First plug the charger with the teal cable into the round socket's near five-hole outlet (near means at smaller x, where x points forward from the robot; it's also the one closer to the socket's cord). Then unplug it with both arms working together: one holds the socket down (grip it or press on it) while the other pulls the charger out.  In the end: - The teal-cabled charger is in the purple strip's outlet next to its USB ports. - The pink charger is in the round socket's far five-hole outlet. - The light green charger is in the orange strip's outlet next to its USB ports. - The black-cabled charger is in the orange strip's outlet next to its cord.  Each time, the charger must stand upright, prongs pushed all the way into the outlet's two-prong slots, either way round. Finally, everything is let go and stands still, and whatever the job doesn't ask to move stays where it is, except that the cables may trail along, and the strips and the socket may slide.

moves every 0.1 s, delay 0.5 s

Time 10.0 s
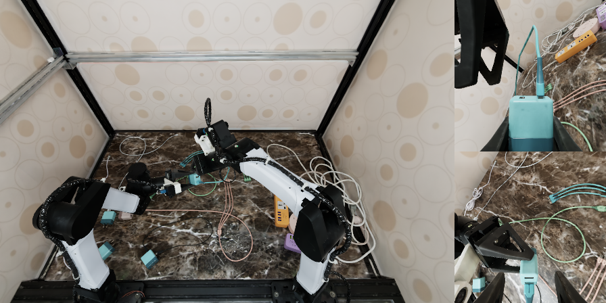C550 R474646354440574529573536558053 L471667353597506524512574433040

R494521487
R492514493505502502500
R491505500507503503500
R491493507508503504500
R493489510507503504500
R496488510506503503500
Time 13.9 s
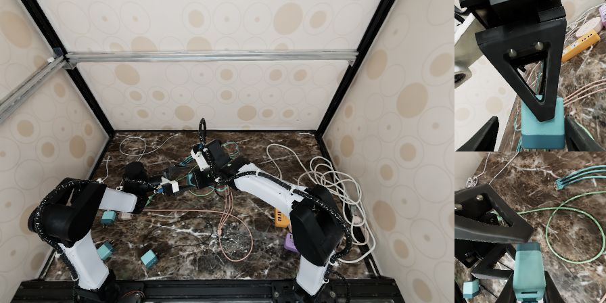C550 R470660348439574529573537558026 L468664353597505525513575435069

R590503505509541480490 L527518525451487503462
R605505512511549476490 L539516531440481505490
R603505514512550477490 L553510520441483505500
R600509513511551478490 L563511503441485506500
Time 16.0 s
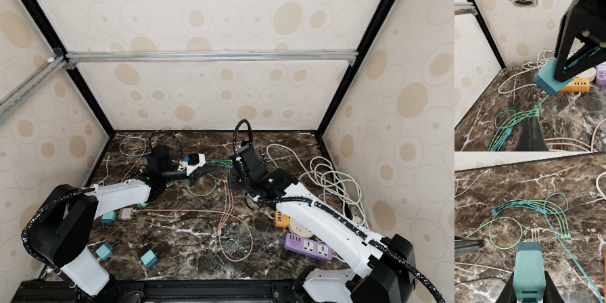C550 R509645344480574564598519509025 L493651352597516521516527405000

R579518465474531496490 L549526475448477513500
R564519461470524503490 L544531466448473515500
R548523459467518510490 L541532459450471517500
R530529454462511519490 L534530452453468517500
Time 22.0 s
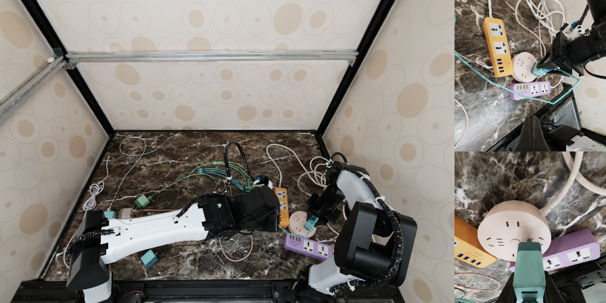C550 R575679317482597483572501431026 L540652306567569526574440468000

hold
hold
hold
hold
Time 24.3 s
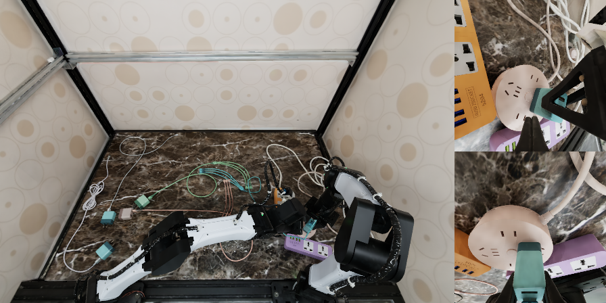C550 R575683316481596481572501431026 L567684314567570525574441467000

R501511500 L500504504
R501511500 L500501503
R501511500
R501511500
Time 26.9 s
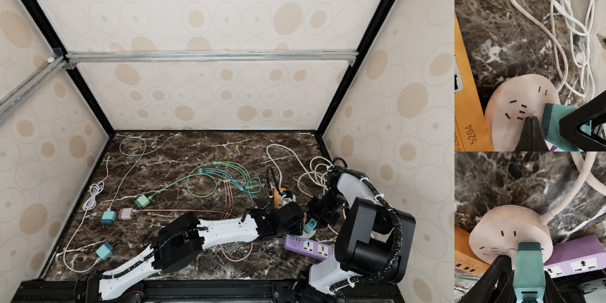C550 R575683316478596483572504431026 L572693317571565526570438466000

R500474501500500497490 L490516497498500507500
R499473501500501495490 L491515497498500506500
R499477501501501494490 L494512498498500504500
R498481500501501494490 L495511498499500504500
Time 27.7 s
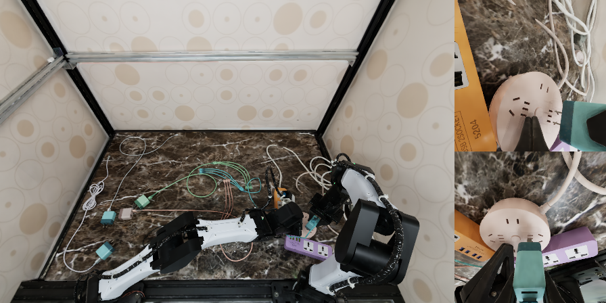C550 R576677317477596482572504431026 L571693317571566526571438466000

R502490503502500496490 L495510498499500504500
R502490503503500497490 L495510498499500504500
R502492503503501497490 L495510499499500504500
R501495501 L495510498499500504500
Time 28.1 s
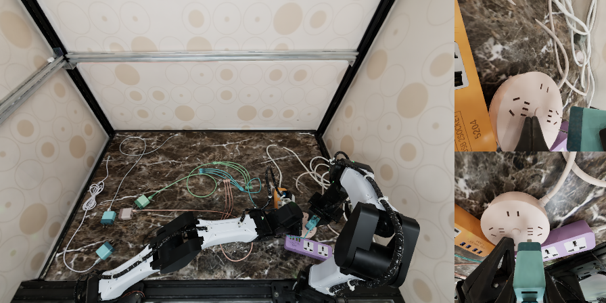C550 R575675316479596481572502431026 L571693317571566526571438466000

L495510498499500504500
L495510499499500504500
L495510499499500504500
L495510498499500504500
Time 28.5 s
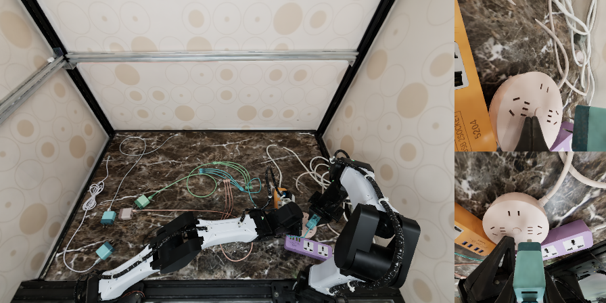C550 R575673316480596482572502431026 L571693317571566526571438466000

L495511498499500504500
L495504498499500504500
L495498498499500504500
R499500498500504500490 L494493498499500504500
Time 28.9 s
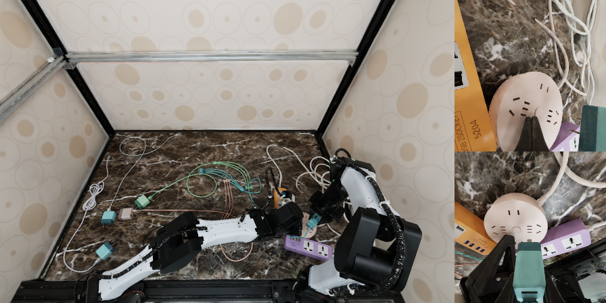C550 R575672316482597483572501430026 L571693317571566526571438466000

R498499496500509500490 L495488498
R494498488500522500490 L494473498
R491498481500533501490 L494458498
R487499473500543502490 L491436496
R486499473500548502490 L491415495502500494500
R485500474499551503490 L491393495504500489500
R485500476499552504490 L494373495506500483500
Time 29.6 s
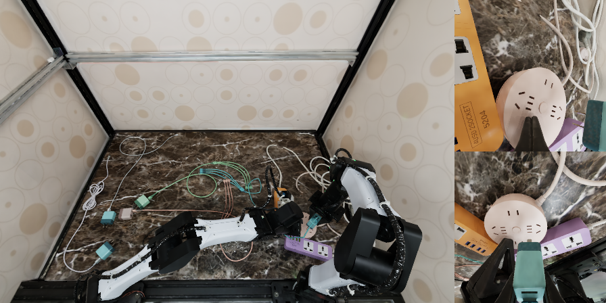C550 R575672316482597484569501427026 L568693316567570525574441467000

R487504477499549504490 L486376491507500480500
R488506477498546505490 L477389487507500480500
R492510483498535505490 L464414483506500482500
R497513488498526505490 L460428482507500482500
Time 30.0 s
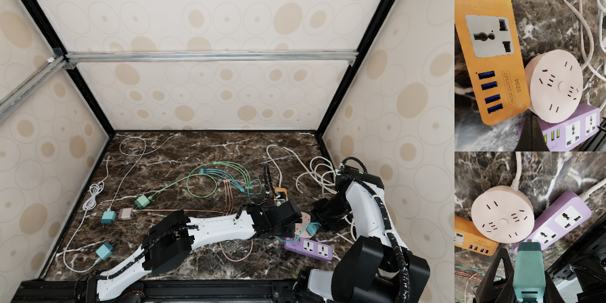C550 R573669308480598494537502407026 L558691313555581521582452470000

R499514494498515504490 L460441495509502484540
R500512498499509503490 L466444510511504484540
R500509502500505502490 L474451533514507488540
R500507503501503502490 L474461551516510492531
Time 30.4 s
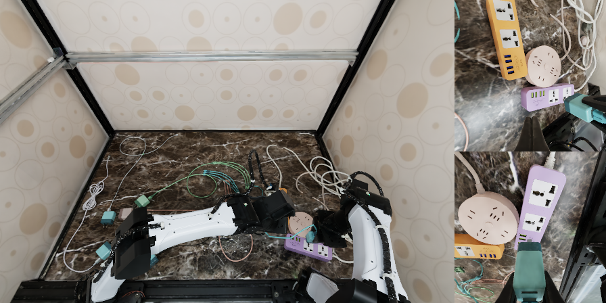C550 R571669300480598506492504400026 L544669308555581521582452470000

R500507502501502502490 L474470561518513497524
R499507502501502502490 L472477561519516500509
R499507501501502503490 L472478560520519502500
R499505501 L472479560520520502500
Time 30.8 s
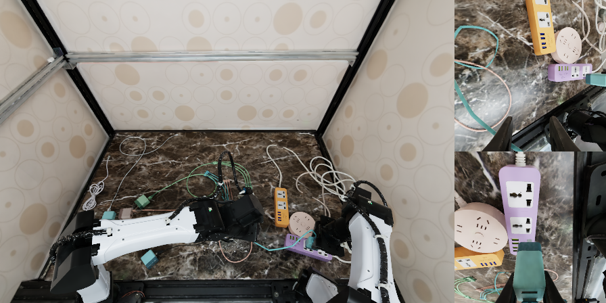C550 R571671297479598506477501403026 L521667304549585520585458468042

R499503502 L468480557519521502500
R499502502 L464484553518522503500
L458486547515523503500
L454486543514525503500
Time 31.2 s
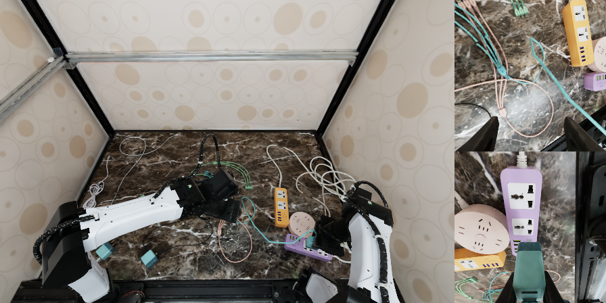C550 R571671297479597507475502403026 L502671321539589522587472460069

L451486542513525502500
L450487541514526502500
L449487537514527501500
L447488534513527501500
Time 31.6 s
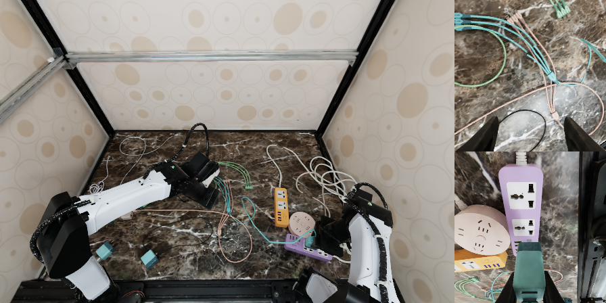C550 R571672298477597508473502404026 L482676335529594520583486446069

L445488526512528499500
L442488521512529497500
L440490514511529496500
L439490511512530495500
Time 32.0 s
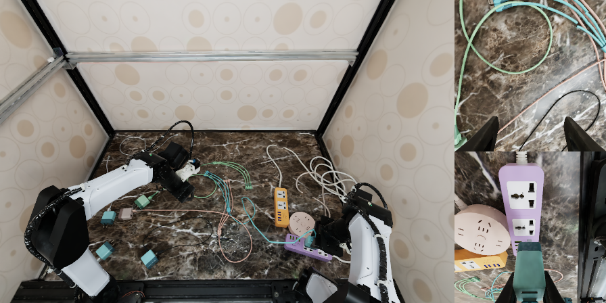C550 R571673298477597509473502404026 L457680342521597512573493432069

L441491505514531493500
L441493500516531491500
L443496493517531489500
L445497490520530488500
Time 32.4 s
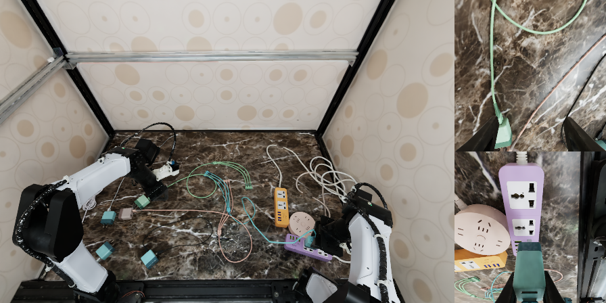C550 R571673298477597508474502404026 L432683343519598504559492419069

L454497493521528489500
L460498496521526490500
L473496506519521493500
L481498511517517495500
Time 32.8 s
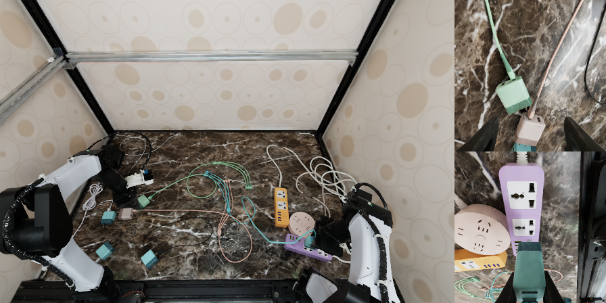C550 R571673298477597508474502404026 L408686336526597496540485409069

L489496518515511498500
L493494522514507500500
L494493524513503501500
L494494525512501501500
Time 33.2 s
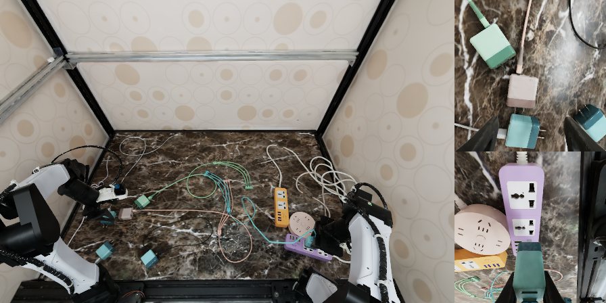C550 R571673298477597508474502404026 L392688326537593495519487403069

L494494525512500501500
L494494525512500502500
L493494524511500502500
L493496521509500503500
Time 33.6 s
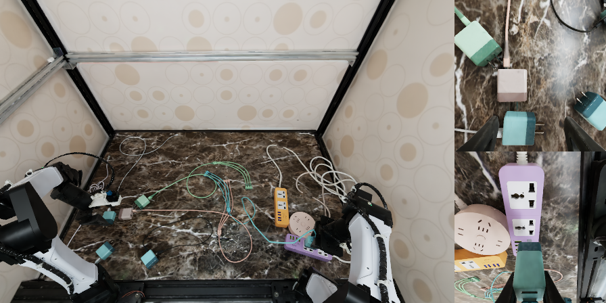C550 R571673298477597508474502404026 L390689323541591493507489401069

L495498514507500502500
L497500507503500501500
L499500503
hold
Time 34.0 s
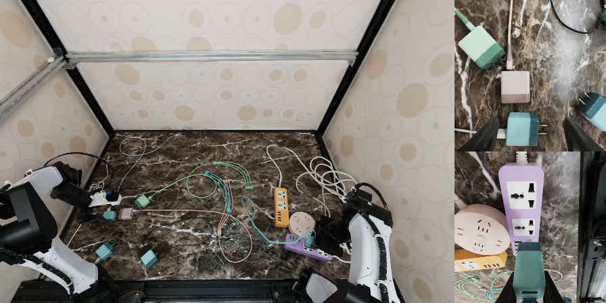C550 R571673298477597508474502404026 L390688325542591496506493400069

hold
hold
hold
R502504499 L504505499500500500493
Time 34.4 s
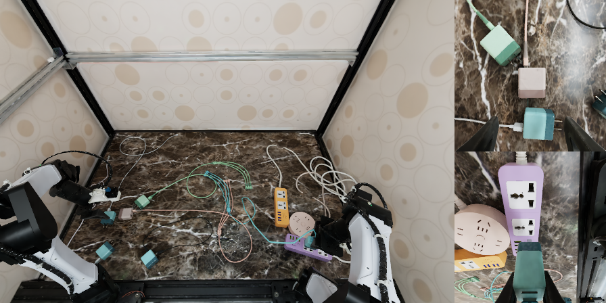C550 R571673298477597508474502404026 L388688329540591502507500400069

R504508499 L509510499500500500493
R505511499 L515518498499499500495
R507512502501501499490 L521525497
R507510504 L520526498
R506508505 L515525501
R506505505503500498490 L510522502
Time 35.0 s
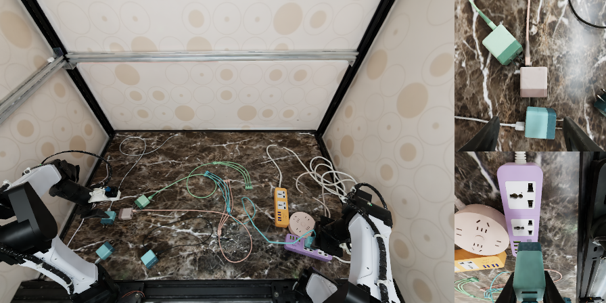C550 R571673297476597508474501404026 L388688330540592503507501400065

R505504504 L508521502
R505503504 L507517501
R504502504 L506512500
R504500504 L504508499
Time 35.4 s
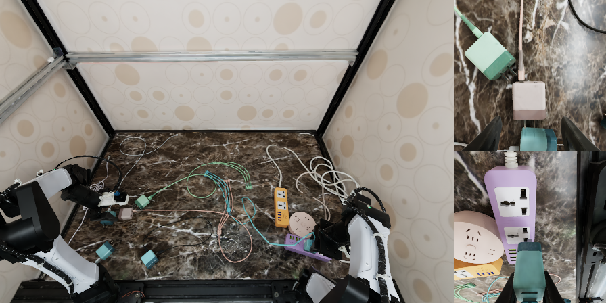C550 R571677296475597506473499404026 L394694329540591501505499400062

R504500503 L504505498
R503500503 L504505496
R504500503 L504504495
R503500503 L504504495
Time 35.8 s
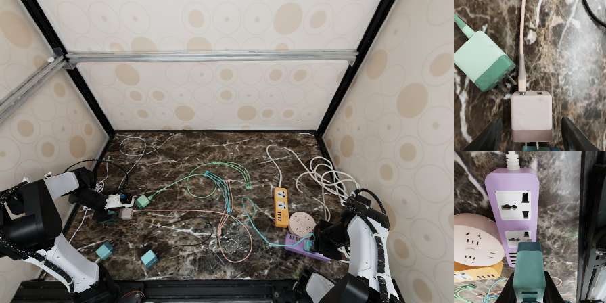C550 R571678296475597507473500404026 L396700330540592503506500400062

R502500502 L504503496
L502502498
L501501499
hold
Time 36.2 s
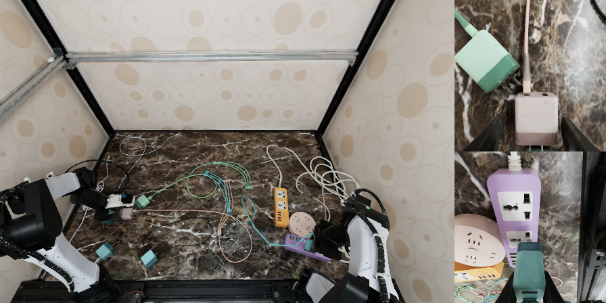C550 R572678297476597507473501404026 L396700331539592504507502400062

hold
hold
R500501499499500501490 L500500499500500500460
R500502499498500501490 L500500499500500500460
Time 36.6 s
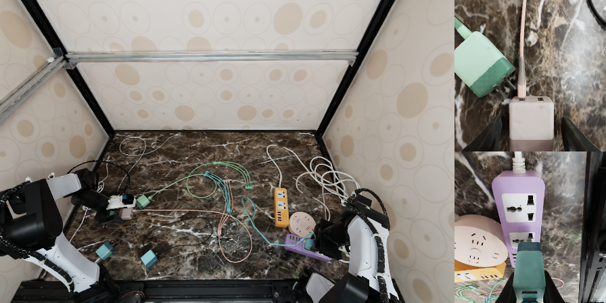C550 R572678297476597508473502404026 L397701330540592503507500400062

R499503499497500502490 L500500499500500500460
R499503499497500502490 L500500499500500500460
R499503499497500502490 L500500500500500500460
R499503499497500502490 L500500499500500500460
R499502499
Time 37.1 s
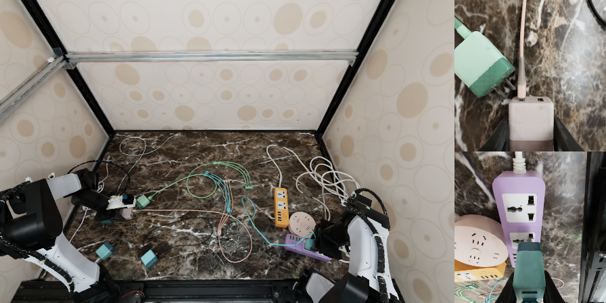C550 R572678297476597508473502404026 L397701330540592503507500400041

hold
hold
hold
hold
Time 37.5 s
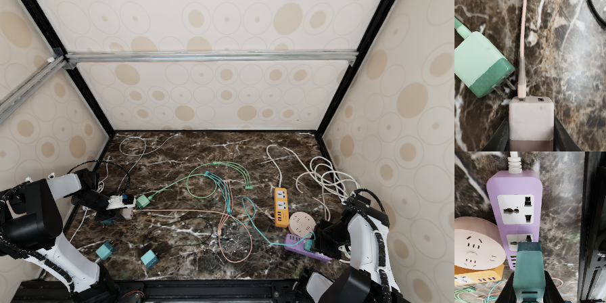C550 R572679297474597506473498404026 L397701330540592503507500400040

hold
hold
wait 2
R499502499500500500490 L500496500
R499504499501500499490 L500492500
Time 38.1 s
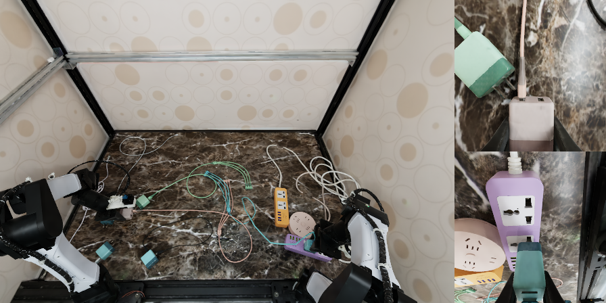C550 R572680297474596505473497404026 L397701330540592503507500400040

R499506499502501499490 L500481500
R500507499503501498490 L500469500
R501507500504501498490 L499459501
R501508501504500498490 L498452504
R501509501503500498490 L498459503
R501511501 L500468500
R501512501 L500479498
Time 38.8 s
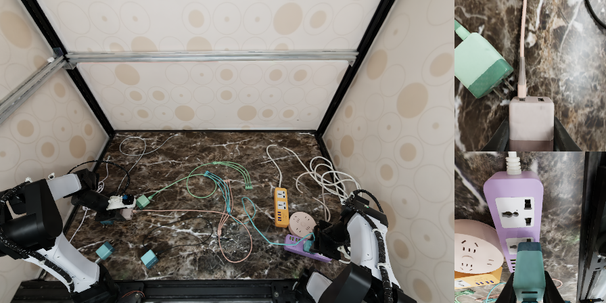C550 R572681296474596505473497404026 L397700329541591502507499400040

R501513500 L500484499
R501513500 L499486502
R501511501 L498486504
R501511500 L497487505503500502490
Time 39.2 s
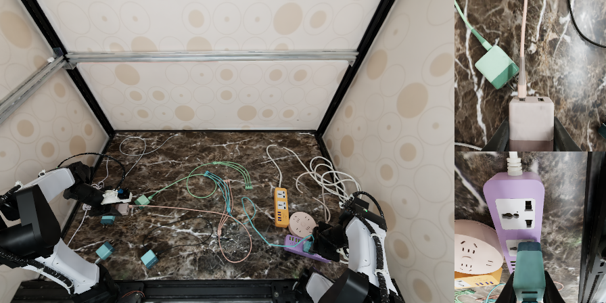C550 R572681296475597507473500404026 L397690330540592503507500400040

R501511500 L497487505503500502490
R501510501 L498489505503500502490
R501510501 L499493502
R501510501 L499498500
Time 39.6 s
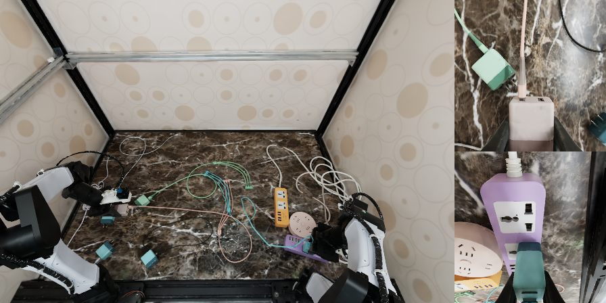C550 R572683296475597507473501404026 L397689328541591501507497400040

R501510501
R501510501
R501510501
R501510501
